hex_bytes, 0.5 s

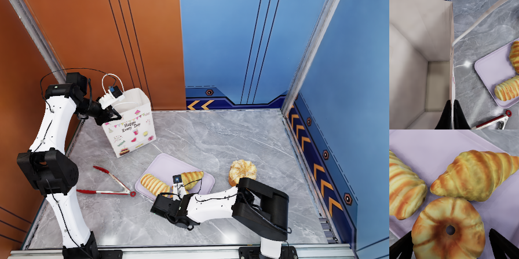R -65 825 344, -8 78 62, 99 -3 17, 94. L -318 604 600, 53 76 38, 53 5 -85, 2. Camera 863, -1 75 66, 100 1 0

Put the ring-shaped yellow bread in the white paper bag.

7CE80C8608018088062FB7BEAE2882A8C814A84FFF
